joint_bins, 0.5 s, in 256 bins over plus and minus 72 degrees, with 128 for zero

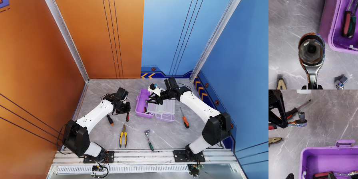R joints 21 92 78 -40 -45 -37, 323 -50 224, 14 81 -57, 97 -23 -9, 39. L joints -30 84 68 -52 12 -34, 274 113 144, 22 -35 -91, 0 -93 36, 12. Camera -142 63 873, 65 0 -76, -1 -100 -1

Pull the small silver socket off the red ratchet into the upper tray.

136 132 127 142 130 138 103 134 133 134 124 138 140 0
